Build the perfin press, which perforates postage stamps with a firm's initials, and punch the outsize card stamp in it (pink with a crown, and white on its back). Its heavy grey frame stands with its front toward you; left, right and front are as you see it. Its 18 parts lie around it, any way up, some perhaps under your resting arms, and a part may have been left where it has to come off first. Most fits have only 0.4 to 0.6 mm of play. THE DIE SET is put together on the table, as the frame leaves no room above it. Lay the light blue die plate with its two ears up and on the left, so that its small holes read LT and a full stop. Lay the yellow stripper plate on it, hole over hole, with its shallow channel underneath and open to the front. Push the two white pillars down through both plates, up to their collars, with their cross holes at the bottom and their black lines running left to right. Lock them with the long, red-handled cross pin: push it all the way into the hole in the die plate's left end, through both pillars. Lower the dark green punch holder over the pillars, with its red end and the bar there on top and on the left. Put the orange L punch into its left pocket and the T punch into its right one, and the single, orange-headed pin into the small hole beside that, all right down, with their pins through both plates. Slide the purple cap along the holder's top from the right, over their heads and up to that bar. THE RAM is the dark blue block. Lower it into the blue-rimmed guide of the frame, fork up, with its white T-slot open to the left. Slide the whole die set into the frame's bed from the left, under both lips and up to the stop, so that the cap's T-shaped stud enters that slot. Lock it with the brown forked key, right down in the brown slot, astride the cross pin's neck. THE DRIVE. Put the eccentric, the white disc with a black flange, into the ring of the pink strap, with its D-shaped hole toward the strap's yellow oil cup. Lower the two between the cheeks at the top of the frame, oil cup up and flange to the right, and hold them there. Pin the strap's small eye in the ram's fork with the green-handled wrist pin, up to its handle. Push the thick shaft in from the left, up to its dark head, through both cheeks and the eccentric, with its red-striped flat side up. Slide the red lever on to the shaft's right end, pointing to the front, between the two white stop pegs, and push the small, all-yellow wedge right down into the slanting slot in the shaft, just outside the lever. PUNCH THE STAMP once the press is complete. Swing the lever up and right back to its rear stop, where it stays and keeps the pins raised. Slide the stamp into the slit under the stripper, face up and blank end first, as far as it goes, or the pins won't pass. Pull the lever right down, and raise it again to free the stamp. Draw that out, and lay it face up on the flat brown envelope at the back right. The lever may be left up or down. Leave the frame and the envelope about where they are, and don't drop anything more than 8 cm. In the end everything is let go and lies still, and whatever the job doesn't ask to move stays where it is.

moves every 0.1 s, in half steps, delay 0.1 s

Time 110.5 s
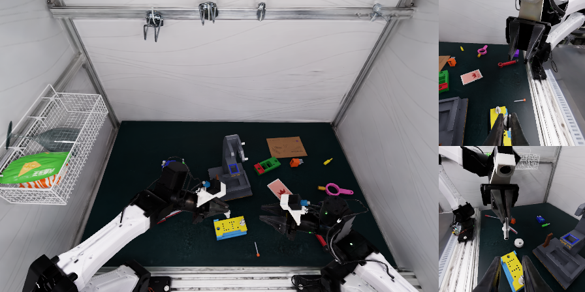C550 R532663321405515529529498596025 L507667323592538499501496400011

R541550529496510469500 L462568523507480511490
R541552521494508468500 L462570518507480511490
R546552520492508468500 L464570517507480511490
R546550514490506469500 L469572515509482512490
R549550511489506471500 L476574515509484512490
